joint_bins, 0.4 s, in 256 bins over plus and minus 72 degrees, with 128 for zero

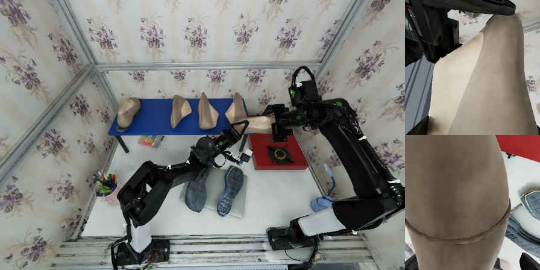R joints 8 88 104 -71 -11 94, 350 -214 317, 53 29 -80, -82 -6 -56, 94. L joints -46 108 64 64 15 106, 345 -115 326, 45 -83 33, 47 -9 -88, 86. Camera -74 83 789, 64 -6 -76, -8 -100 1

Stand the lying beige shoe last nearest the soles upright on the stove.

128 129 127 130 127 128 255 128 128 128 128 128 128 120
